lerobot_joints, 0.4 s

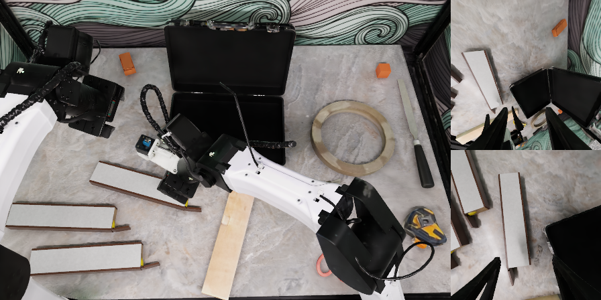R joints 51 122 96 -34 -8 -15, 312 120 91, 22 47 -86, 93 -37 3, 77. L joints -8 98 94 -62 5 -79, 397 231 213, 39 -15 -91, 85 -32 42, 55. Camera -1 7 840, 45 0 -89, 0 -100 0
{"right_j1.pos": 51.2, "right_j2.pos": 121.9, "right_j3.pos": 95.5, "right_j4.pos": -33.7, "right_j5.pos": -7.9, "right_j6.pos": -14.9, "right_grip.pos": 82, "left_j1.pos": -8.0, "left_j2.pos": 98.2, "left_j3.pos": 94.4, "left_j4.pos": -62.2, "left_j5.pos": 5.3, "left_j6.pos": -79.1, "left_grip.pos": 59}

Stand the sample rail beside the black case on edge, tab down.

{"right_j1.pos": 52.8, "right_j2.pos": 125.4, "right_j3.pos": 97.9, "right_j4.pos": -29.6, "right_j5.pos": -11.9, "right_j6.pos": -17.2, "right_grip.pos": 83, "left_j1.pos": -8.0, "left_j2.pos": 98.2, "left_j3.pos": 94.4, "left_j4.pos": -62.2, "left_j5.pos": 5.3, "left_j6.pos": -79.1, "left_grip.pos": 59}
